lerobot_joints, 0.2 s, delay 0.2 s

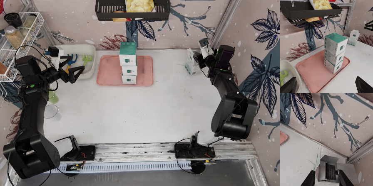R joints -15 84 59 6 -24 -31, 459 -359 254, 93 16 -33, 28 -88 38, 34. L joints 19 63 53 -10 62 16, 331 262 319, 71 -68 -19, -68 -73 2, 88. Camera -172 -15 867, 53 -2 -85, -2 -100 1
{"right_j1.pos": -15.0, "right_j2.pos": 83.9, "right_j3.pos": 58.7, "right_j4.pos": 5.6, "right_j5.pos": -24.1, "right_j6.pos": -31.1, "right_grip.pos": 38, "left_j1.pos": 18.8, "left_j2.pos": 62.6, "left_j3.pos": 52.7, "left_j4.pos": -9.7, "left_j5.pos": 61.6, "left_j6.pos": 16.3, "left_grip.pos": 99}

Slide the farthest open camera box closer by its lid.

{"right_j1.pos": -15.2, "right_j2.pos": 88.0, "right_j3.pos": 49.1, "right_j4.pos": 22.7, "right_j5.pos": -23.9, "right_j6.pos": -31.0, "right_grip.pos": 38, "left_j1.pos": 18.8, "left_j2.pos": 62.6, "left_j3.pos": 52.7, "left_j4.pos": -9.7, "left_j5.pos": 61.6, "left_j6.pos": 16.3, "left_grip.pos": 100}
